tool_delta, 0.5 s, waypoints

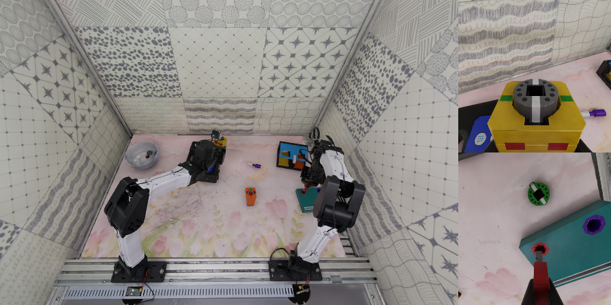R 373 782 440, 0 100 0, 90 0 -43, 11. L -43 681 583, 33 37 87, 93 3 -36, 52. Camera 878, 0 78 63, 100 -1 0

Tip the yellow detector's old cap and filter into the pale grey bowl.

R499500500500499500489 L500412527536499484488
